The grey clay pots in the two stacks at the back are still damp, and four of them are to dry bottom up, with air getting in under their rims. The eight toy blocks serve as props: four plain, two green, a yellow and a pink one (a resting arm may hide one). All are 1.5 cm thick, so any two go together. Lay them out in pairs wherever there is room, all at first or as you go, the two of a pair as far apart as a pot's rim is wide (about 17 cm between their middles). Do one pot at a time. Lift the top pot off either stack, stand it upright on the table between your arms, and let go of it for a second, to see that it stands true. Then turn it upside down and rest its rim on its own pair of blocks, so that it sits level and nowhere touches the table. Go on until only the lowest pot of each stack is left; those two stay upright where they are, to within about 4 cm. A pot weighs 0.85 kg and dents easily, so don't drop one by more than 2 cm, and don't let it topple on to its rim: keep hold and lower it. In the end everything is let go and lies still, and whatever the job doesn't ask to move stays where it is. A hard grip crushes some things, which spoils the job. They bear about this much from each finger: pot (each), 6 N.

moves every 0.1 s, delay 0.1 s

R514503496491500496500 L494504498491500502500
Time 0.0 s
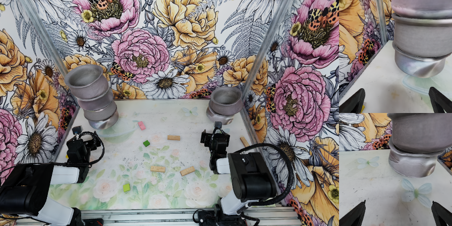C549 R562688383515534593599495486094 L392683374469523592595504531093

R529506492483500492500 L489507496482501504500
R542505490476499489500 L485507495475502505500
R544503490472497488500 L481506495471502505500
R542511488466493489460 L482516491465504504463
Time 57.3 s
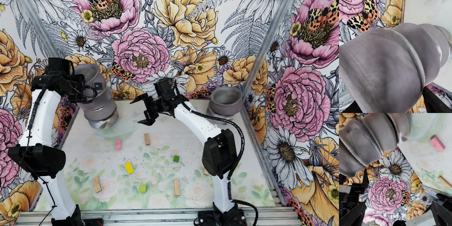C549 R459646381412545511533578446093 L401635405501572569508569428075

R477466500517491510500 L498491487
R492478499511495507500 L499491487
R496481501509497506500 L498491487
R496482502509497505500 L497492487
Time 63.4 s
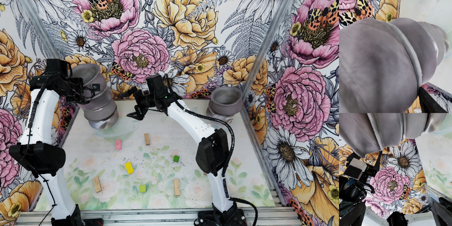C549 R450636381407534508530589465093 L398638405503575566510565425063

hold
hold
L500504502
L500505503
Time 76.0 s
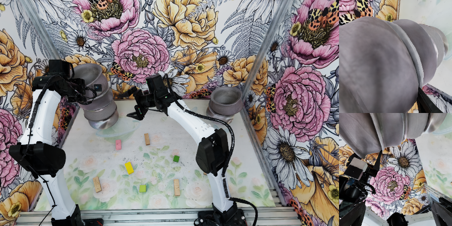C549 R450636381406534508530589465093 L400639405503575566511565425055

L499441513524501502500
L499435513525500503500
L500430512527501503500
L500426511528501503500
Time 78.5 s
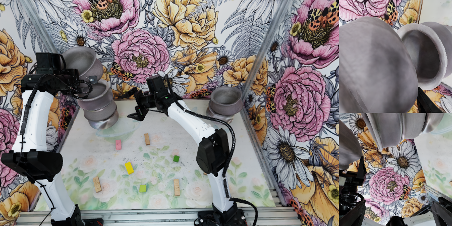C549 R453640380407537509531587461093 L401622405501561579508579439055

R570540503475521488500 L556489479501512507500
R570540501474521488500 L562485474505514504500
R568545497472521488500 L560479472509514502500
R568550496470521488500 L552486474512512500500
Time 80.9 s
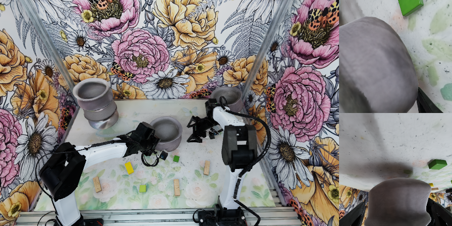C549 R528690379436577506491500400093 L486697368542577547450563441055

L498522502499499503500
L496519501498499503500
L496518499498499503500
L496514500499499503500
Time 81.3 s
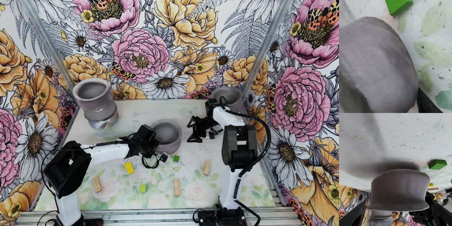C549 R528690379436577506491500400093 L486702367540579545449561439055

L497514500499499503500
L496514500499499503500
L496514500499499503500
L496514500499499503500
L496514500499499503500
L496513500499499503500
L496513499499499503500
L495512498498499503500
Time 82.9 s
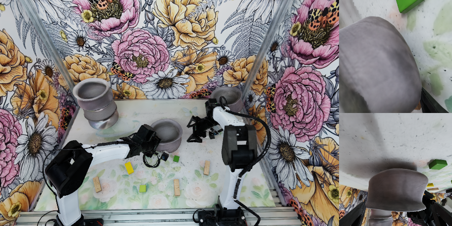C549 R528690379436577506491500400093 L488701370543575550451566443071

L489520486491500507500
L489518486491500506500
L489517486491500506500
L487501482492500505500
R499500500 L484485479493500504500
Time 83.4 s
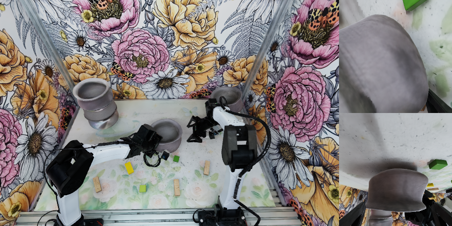C549 R528690379436577506491500400093 L488701371542575551452566443078

L479468473494499503500
R499501500500500501500 L476451470495498500500
L472454473490491496516
R498501499 L469470475482486493516
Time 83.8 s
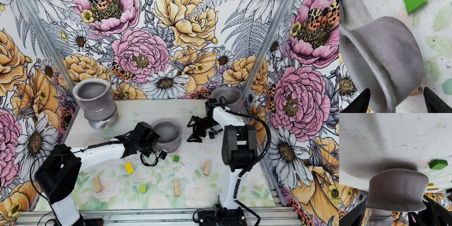C549 R528690379436577506491501400093 L485690367543574552453567442082

R498502499500500502500 L469492484472477489508
R498502498 L472500492466471485500
R498503498 L477498497465467481500
R498503497 L481500497463465479500
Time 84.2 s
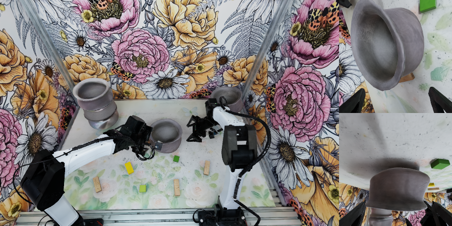C549 R527689380435576507491502400093 L477683367542577548477560423093

R499503497499500502500 L483506495461464479500
R499503497 L483510493459463480500
R499503497 L484508493459463480500
R499502498 L485506493459462480500
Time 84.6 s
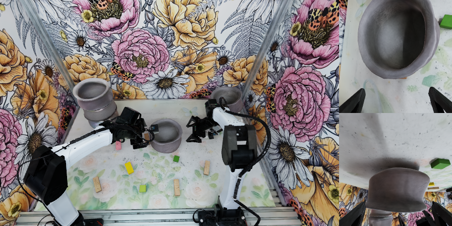C549 R527690379434575507492501400093 L473681373543580541520536409093

L486505493459462481500
R499502499500500501500 L487506492458462482500
L488506491458462482500
R499501499500500502500 L489507490457462483500
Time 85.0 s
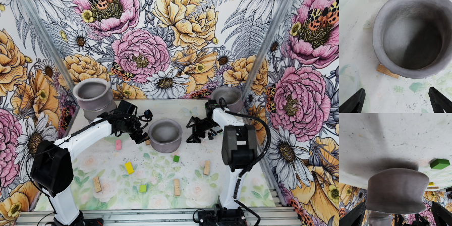C549 R527691379434575506492501400093 L469681377546582533558500418093

L490507489457461484500
R499500500 L491507489457461485500
L492507487456461485500
R500500500 L493508487456461486500
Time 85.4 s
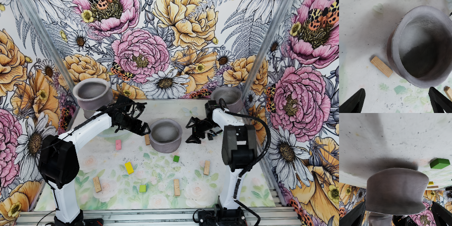C549 R526691379433574506492501400093 L467682381549583525581467452093

R500501500500501501500 L494508487455461486500
L495509487455461487500
R499500500 L496509486454461487500
R499499501501500501500 L497509486454461488500
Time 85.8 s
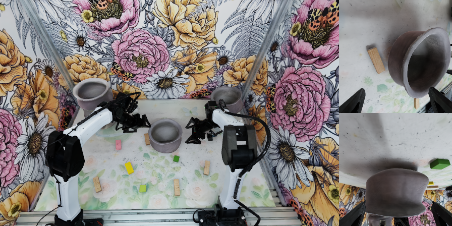C549 R526692378432573506491500400093 L466684383553583517584446499093

L499509485453461489500
R500500500500500502500 L500510485453461489500
R499501499 L501510485452461489500
L501511485451462490500
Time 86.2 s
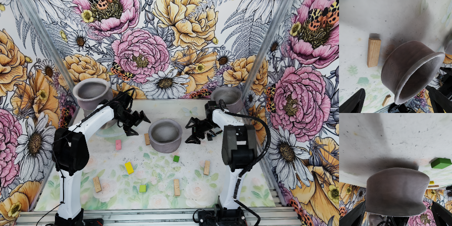C549 R526691379431572506491501400093 L467686385558581510568445549093

R498501499 L502511486450462490500
L502511485450462491500
R499501500501500501500 L503511483449462491500
L504510483448463491500
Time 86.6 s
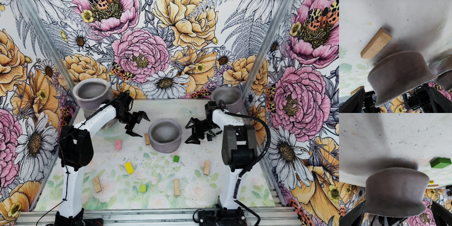C549 R525692379431572506491500400093 L469690387564577504538465586093

L502506483460473493500
L500502483471484495500
L497499482480492497500
L497499482484496498500
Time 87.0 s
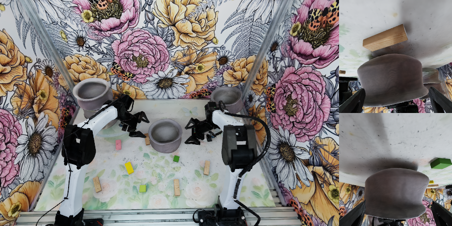C549 R525692378430571506491500400093 L471692387568574500513488598093

L496500483486498498500
L496500483487499499500
L496502483488499499500
L496503484490500500500
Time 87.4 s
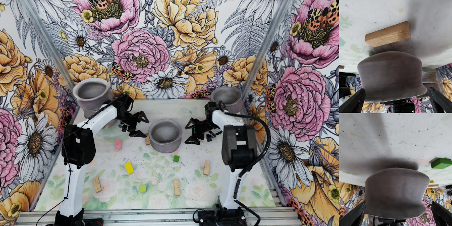C549 R525692378430571506491501400093 L470691386569572498510493599093

L497503486492500501500
L498503489494500501500
L498503493496500501500
L499503496
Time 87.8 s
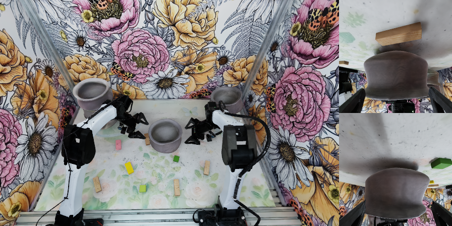C549 R525692378430571506491501400093 L470691383569572494510500600093

L499503498
L499502499
L500502500
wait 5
R495502504501500505500 L504504503501500496500
R491505508502501510500 L508506506501499491500
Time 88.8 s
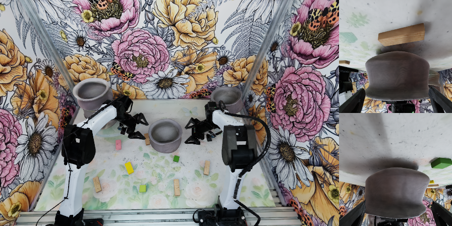C549 R525692378430571507491501400093 L470692382569572493510501600093

R485508510502501513500 L513507507501499487500
R481510511502501515500 L517505510502499484500
R479510510501500516500 L519500509503500483500
R478511508500499516500 L521495508503500482500
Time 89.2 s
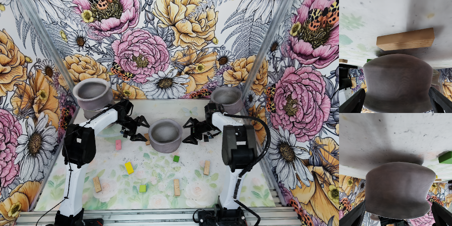C549 R522692380422562510490503401093 L472696382576565491509503600093

R477510504499498513500 L522490504503502485500
R476507501499497510500 L523486502503503488500
R478503498499496508500 L524484498503504490500
R482501497499495507500 L523483494503505491500
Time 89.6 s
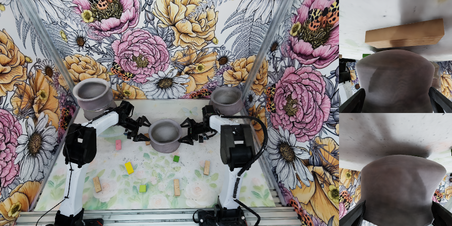C549 R516692381416553510490503401093 L476696383583556492508502600093

R481498494498494508500 L524482491503506492500
R478495492498493509500 L526478490503507491500
R476488491499492511500 L528470489504508489500
R474481490500491512500 L529463489505508488500
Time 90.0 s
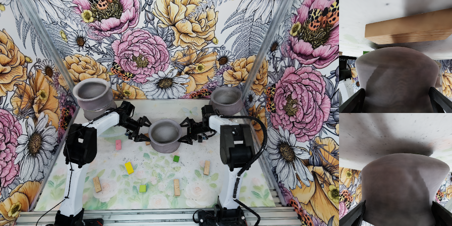C549 R515692381416553511489503401093 L477696382584554490509504600093

R473471490501490514500 L530452489506509486500
R473462490502490515500 L531442488506509484500
R472454492506489515500 L532433491511510483500
R472448496510489515500 L532425494516510482500
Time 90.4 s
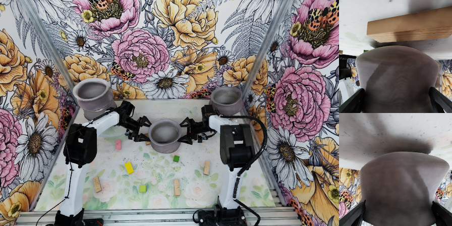C549 R515691381415552510489501401094 L477695382584553490509505599093

R471440499520490514500 L532418497526511481500
R470434501530490514500 L532410500535511479500
R468432498542489513500 L530404497546511478500
R468436495549488511500 L527403492553511477500
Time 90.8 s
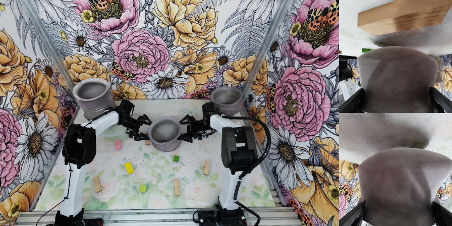C549 R515684381414550515489510401094 L478692383585552493511495599094

R470443491552488510500 L526406485556512477500
R473447491554489508500 L527408484558514477500
R478447491556490507500 L530409482560516476500
R482445492558491505500 L532408480561517477500
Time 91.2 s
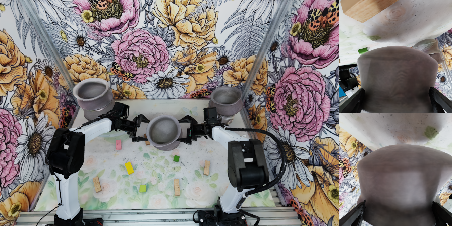C549 R512677376413541527490540409094 L476686379588547507511465593094

R487443490559491504500 L534406476562518477500
R491440488561491503500 L535405472563519477500
R494439486563491503500 L536406469563521477500
R497439484564491502500 L536408466563522477500
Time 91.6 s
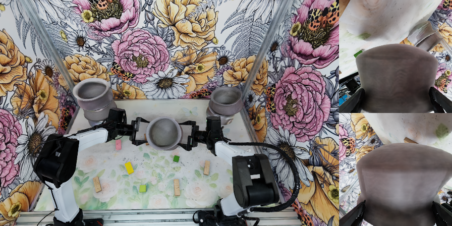C549 R513674369412530538491566425094 L477681375592536517511436576094

R500439482564490500500 L536412464562523477500
R501438479565490499500 L535417461561524478500
R501439478566488498500 L532419460561525478500
R501440477566488497500 L530421458561525479500
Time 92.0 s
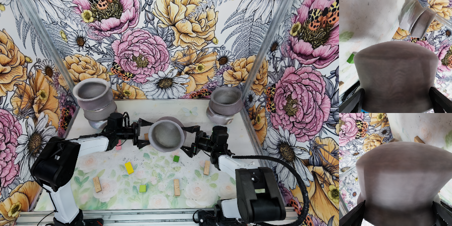C549 R517672362412519545492585449094 L482678371596523518511415551094

R500444479565487495500 L526423459561524480500
R500448478563487493500 L523427460561524481500
R497451479563486492500 L519433462560522482500
R495456479562486491500 L515439464559520483500
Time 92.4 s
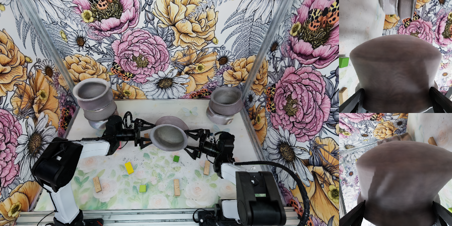C549 R520667357410506544496598480094 L485671366599509510507402520094

R491460481561485490500 L509445466559517485500
R488464482559485489500 L505449467558515486500
R483467484559484489500 L500452469558512487500
R482471486557485489500 L497454470559511488500
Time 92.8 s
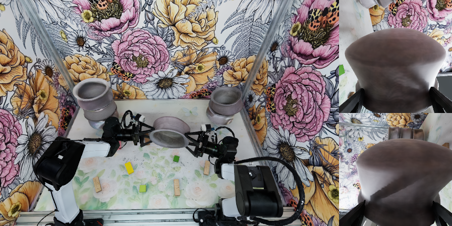C549 R519663354406498535502599513094 L484666362600500501500401488094

R479478492553485490500 L493461472558509491500
R478482496550486490500 L491466473556508492500
R476483497551487491500 L490469474557506494500
R474482495553487491500 L489471474557505495500
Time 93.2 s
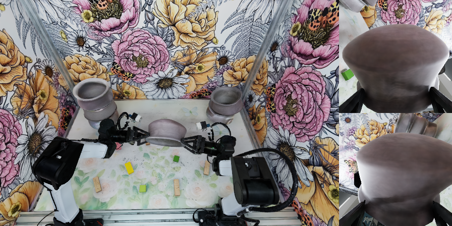C549 R515663350402498520506591542094 L479666358600499495497408460094

R474486493551487492500 L489473474555504496500
R474490491548486492500 L490478475552504497500
R477493488543487493500 L493479475548505498500
R480494486539487494500 L495478475546506499500
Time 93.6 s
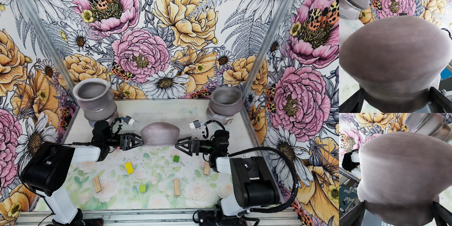C549 R509664348400502509507572569094 L473668353600503494498424435094

R483494483534487494500 L498475476542507499500
R486495482531486495500 L500475477540507500500
R488496481528486496500 L502475477538508500500
R489498481525485496500 L503473478537508500500
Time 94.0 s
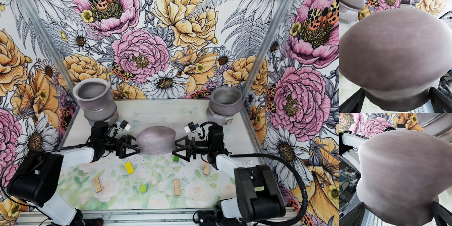C549 R506665344400509501506556583094 L470671347599509493501438422094

R490498480523485497500 L504473480536508500500
R491497479523485497500 L505472480537507500500
R492498477524484497500 L507473481539506503500
R493499476524484496500 L508475482540505505500
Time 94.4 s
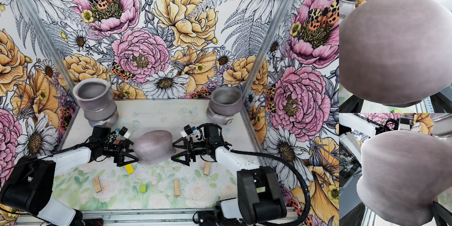C549 R505666340402517494502540591094 L468674341598519492503448415094

R494506472523484492500 L509480479541504508500
R495513468522485489500 L510485476541503511500
R497517467522488486500 L514487473541503513500
R499517468524490484500 L518485475541504513500
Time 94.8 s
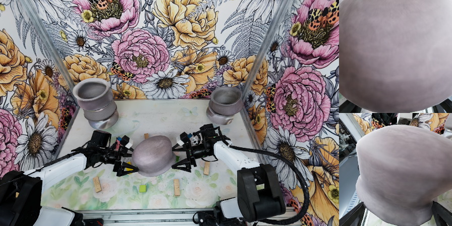C549 R504671333406532488495523597094 L468679332593538497511466407094

R500514468524494485500 L525477477540506510500
R500514471522497486500 L530471479538508506500
R498508476517497492500 L534459484534511497500
R494500482513496498500 L536448490531513488500
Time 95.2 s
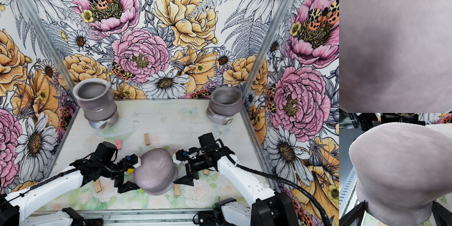C549 R506676320415551492493504600094 L470687318579561500513484402094

R491495492508495502500 L533443504528510482500
R489491498506495505500 L531440512526509479500
R488488502505494506500 L531438515525508477500
R488487502504494507500 L531437516525508477500
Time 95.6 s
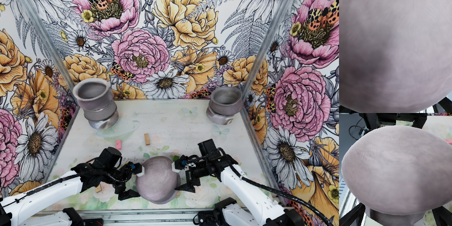C549 R507679316418558495493499600094 L471689313574567499509489401094

R488487502504494507500 L531437516524508477500
R488486502504494508500 L531437516524509476500
R488486502504494508500 L531437516524509476500
R488486502504494508500 L531437515524508476500
R487489505505494509500 L532438517525509475500
R487493507505494509500 L533440518524509475500
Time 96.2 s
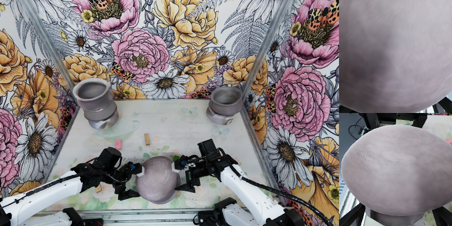C549 R507679316419558495493498600094 L470689313574567500510489401094

R486498508505494510500 L535443519524510474500
R486502508505494511500 L537444519523511472500
R486505508504494511500 L539446520523512471500
R486504509505494512500 L541446522524512470500
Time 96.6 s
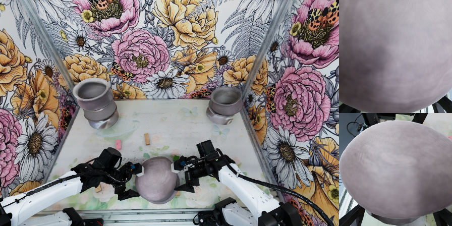C549 R507684317419558494493499600095 L470691314573569501512489401094

R486503509505494512500 L542446522526513469500
R486502508506494513500 L543446522527513468500
R485500507506494513500 L543448522527513468500
R485499506507494513500 L543449521527513468500
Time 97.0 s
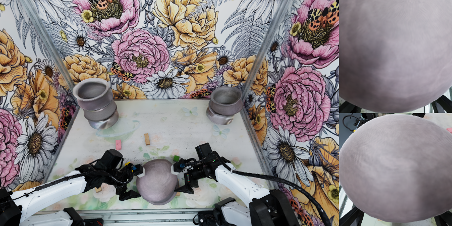C549 R507692318419559493493501600095 L469696315572569500512488401094

R485498505506494513500 L542450520526513469500
R486498504505494512500 L541451520526513470500
R488497503504494510500 L539452519524512472500
R488495502503495509500 L536457516521511475500
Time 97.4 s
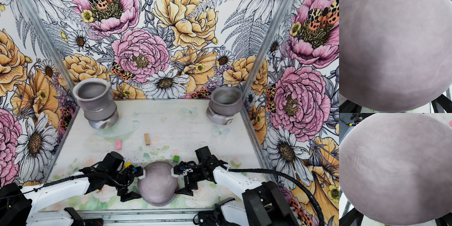C549 R508699318420560494494503600095 L470700315573568501512489401094

R489492500503495508500 L531463513518510479500
R490493498502495507500 L526468511515508483500
R491494498501495506500 L525471510514508484500
R492496498501496505500 L524473510514508485500
